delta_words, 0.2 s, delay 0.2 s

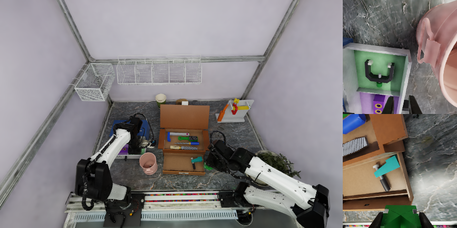R 204 762 276, -23 93 29, 89 32 -31, 40. L -209 779 357, -1 100 4, 13 4 -99, 17. Camera 888, -1 77 63, 100 1 0

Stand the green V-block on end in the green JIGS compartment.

R left 63 up 14 away 6 tipnear 11 ccw 1 tipleft 6 close 40 L right 30 up 52 near 16 tipaway 15 ccw 11 tipleft 6 open 39
